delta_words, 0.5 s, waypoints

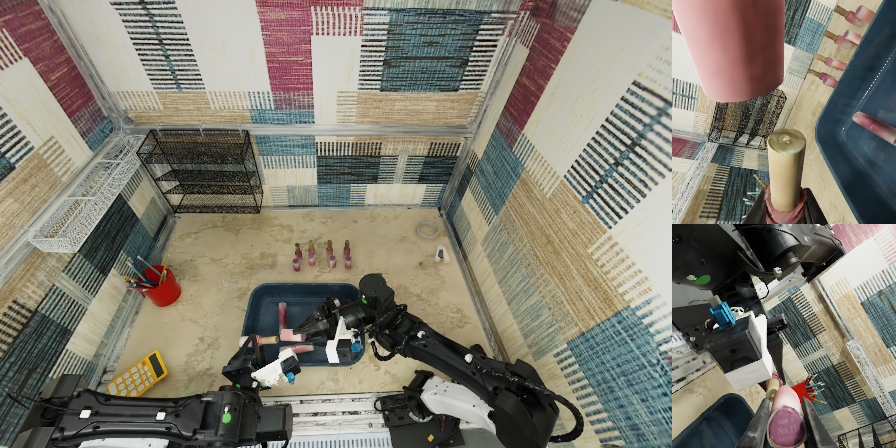R -65 637 238, -94 5 -33, -24 -80 55, 24. L -177 697 243, -3 21 98, 34 92 -18, 24. Camera 911, 1 75 66, 100 -2 0

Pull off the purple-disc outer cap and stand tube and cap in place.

R right 15 down 1 away 1 ccw 1 close 24 L left 14 away 3 tipaway 0 close 24
